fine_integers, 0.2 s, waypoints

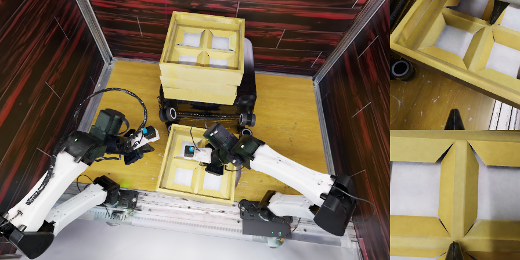R 127 -42 151, 2 49 -87, 100 -5 0, 0. L 144 144 210, 24 -66 -71, -94 -34 0, 0. Camera -132 -25 914, 46 3 -89, 8 -100 1
12716,-4247,15101,-19820,-18902,-5223,0,14448,14376,20964,20931,-14756,8573,0

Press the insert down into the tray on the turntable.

12654,-7026,17701,-20528,-18068,-5853,0,14439,14366,20972,20926,-14756,8571,0
